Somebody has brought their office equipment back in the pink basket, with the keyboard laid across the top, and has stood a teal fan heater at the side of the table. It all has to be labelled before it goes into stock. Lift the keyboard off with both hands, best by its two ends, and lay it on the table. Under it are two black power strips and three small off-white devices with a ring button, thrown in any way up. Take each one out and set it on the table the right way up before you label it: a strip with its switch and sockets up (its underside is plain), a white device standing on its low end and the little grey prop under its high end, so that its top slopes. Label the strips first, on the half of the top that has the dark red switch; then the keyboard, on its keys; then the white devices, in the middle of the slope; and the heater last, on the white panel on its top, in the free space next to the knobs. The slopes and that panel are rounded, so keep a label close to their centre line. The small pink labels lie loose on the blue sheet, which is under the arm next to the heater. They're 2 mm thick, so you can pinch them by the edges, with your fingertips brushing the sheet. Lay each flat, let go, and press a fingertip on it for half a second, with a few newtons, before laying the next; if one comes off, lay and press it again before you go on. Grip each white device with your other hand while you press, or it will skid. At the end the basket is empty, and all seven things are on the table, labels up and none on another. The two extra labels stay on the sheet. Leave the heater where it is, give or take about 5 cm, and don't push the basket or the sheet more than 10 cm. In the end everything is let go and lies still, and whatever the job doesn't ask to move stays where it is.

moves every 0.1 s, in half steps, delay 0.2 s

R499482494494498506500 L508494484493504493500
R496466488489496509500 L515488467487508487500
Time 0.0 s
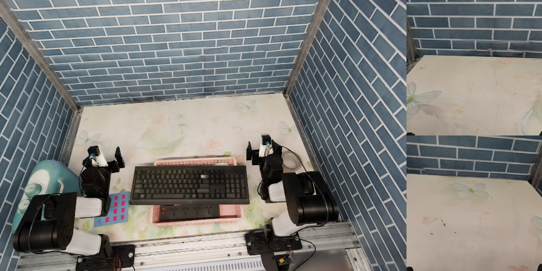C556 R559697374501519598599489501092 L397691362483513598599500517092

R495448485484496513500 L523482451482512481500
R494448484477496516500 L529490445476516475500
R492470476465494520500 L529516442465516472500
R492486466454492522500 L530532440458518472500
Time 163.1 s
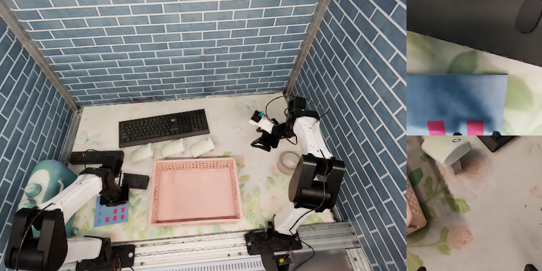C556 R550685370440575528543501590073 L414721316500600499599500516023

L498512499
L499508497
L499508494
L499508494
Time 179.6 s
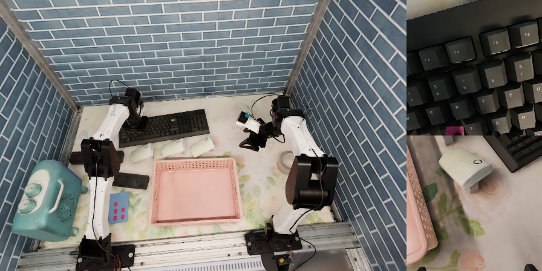C556 R536685370436574522534501594073 L421716402501598518600500494023

R443520510497494501500 L504456505508502498500
R437520511497494501500 L503450499510502499500
R422520513499490502500 L503438495511502498500
R437514511500492500500 L501438496511502498500
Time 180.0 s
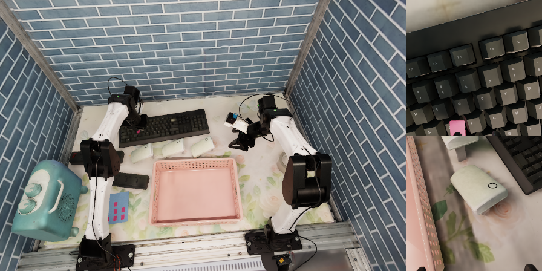C556 R525686370434573518527502596073 L421713404501598520600500494023

R440508518502494501505 L499424483516500498500
R436502525504494501505 L498418467517500497500
R420504526506492502500 L495414456518500498500
R435506519504492501500 L498420482521500497500
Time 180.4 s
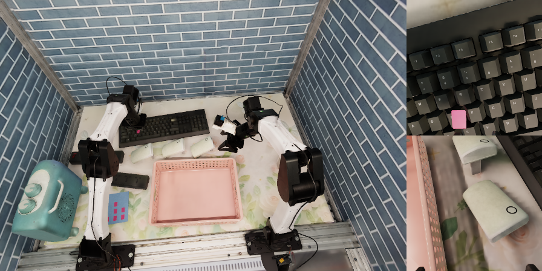C556 R514689369432573511520504598076 L421710401501598520600500494023

R439508517503494499500 L494438472518498498500
R438506521504494501500 L491460451509496497500
R422506523504492501500 L487476422501494498500
R433506518503492502500 L489468445504494498500
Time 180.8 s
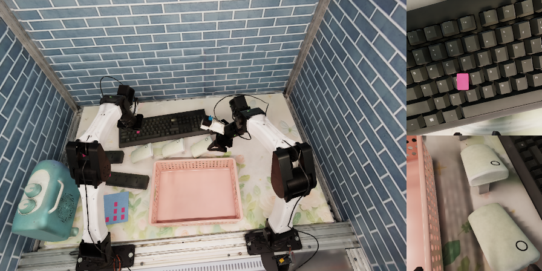C556 R503690370431572507514504599077 L420703394501597524600500495023

R433508518503492502505 L488462449508494498500
R432508520503492502505 L485466442507494497500
R417506520503490502500 L482474419501492498500
R431506514503492502500 L485472440504492498500
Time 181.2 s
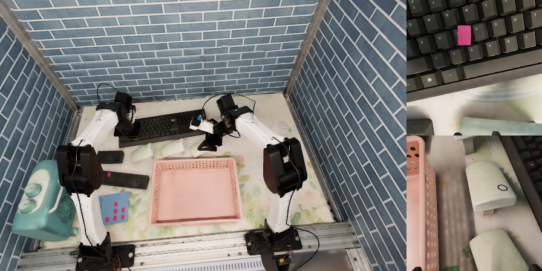C556 R492691371430571503508504600081 L419703383501598519600500497023

R432508513503492502500 L486472441506492499500
R431508514503492502500 L485476435504494498500
R416510519503490502500 L481482416498492499500
R432510513502492501500 L484480437501494498500
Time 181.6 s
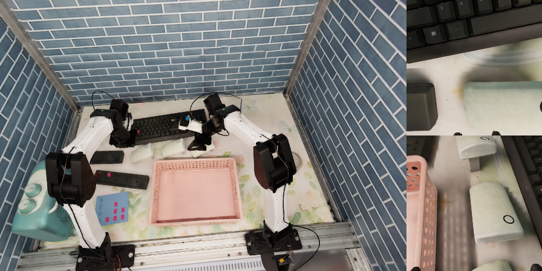C556 R481691372429570499501503600082 L417703371501599516600499500023

R432512508500490500500 L485480435501494498500
R432514508498490499500 L485486425498494499500
R419514511500488500500 L482490407496492499500
R435518500498490499500 L485486428498494499500
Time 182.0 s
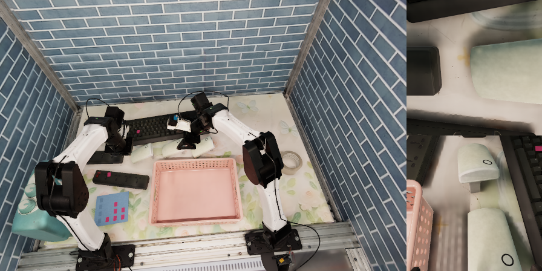C556 R469692374428569495495501600082 L415702361500599513600499503023

R437520497497490498506 L486486426498494499500
R435518500496490499506 L485490421497492498500
R419516507497488501500 L483496402494492498500
R437520497496490499500 L487492425496494499500
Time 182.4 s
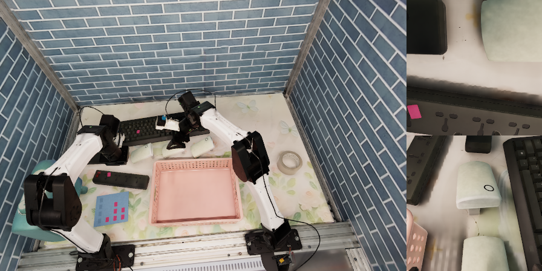C556 R458692375428569491488500599086 L413701349500599510600500506023

R467522488492494497500 L489492423494494498500
R493520486492498494500 L488496416492494497500
R501512496 L485500404491492499500
R499508502 L490496417494494498500
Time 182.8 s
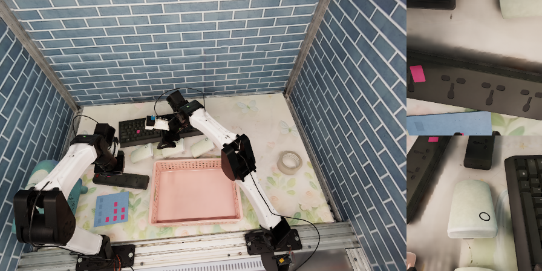C556 R449694375428568488483500599087 L411701339500600507600500509023

R498510503 L492496428494494498500
R496508502 L492500435494496498500
R496510502 L491502437494494498500
R498510503 L492502442494496498500
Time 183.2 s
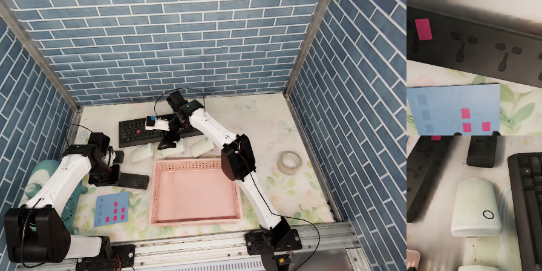C556 R449694375429569487483501599087 L409701328499600504599500511023

R499506502 L496500452
L497502457
L498502460497498498500
R499496502 L498502460
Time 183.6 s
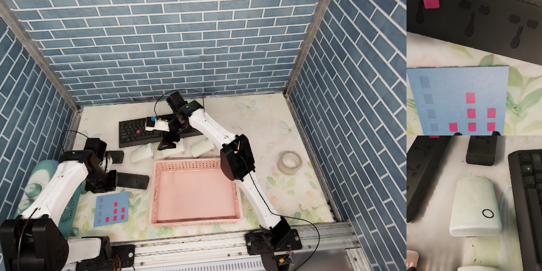C556 R449695375429569487483502599087 L408701322499600502599500514023

L498500463497498498500
L499502461
L499502468
L500502471
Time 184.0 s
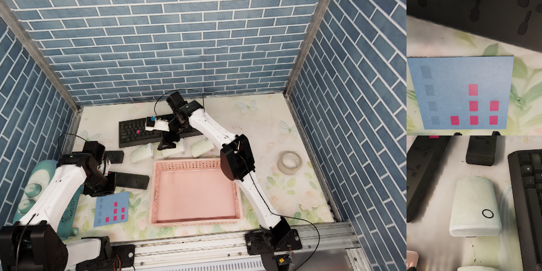C556 R449695375429569487483502599087 L407701319499600501599500515023

L500502478
L502502479
L503502481
L503502481
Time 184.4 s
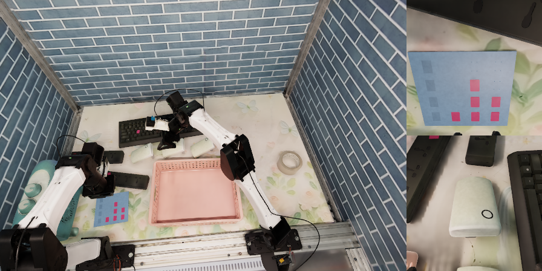C556 R449695375429569487483502599087 L407701318499600500599500516023

L503500485
L501500491
L501502496
hold
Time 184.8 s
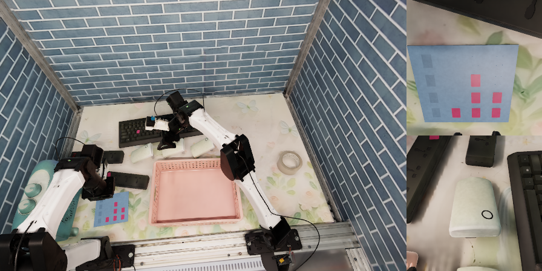C556 R449695375429569487483502599087 L407701316499600500599500516023

hold
hold
hold
R481522497498500513500 L502528501
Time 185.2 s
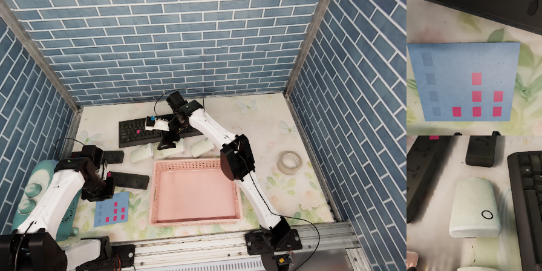C556 R449695375429569487483502599087 L407701315500600500599501515023

R463542495495500526500 L502560501
R467538492495500523500 L502554504
R453514495501500532500 L501558513503498499500
R435494500507498543500 L501564524507498500500
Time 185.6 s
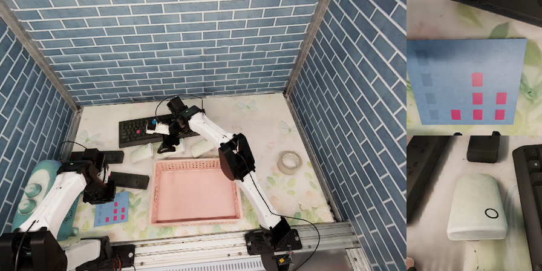C556 R448704374427566484484507598087 L407706313500600497599501515023

R440504494506498535500 L501574520
R445500493507498526500 L502570518
R449496497508498517500 L501540524507498500500
R458516494505498511500 L501520527507498500500
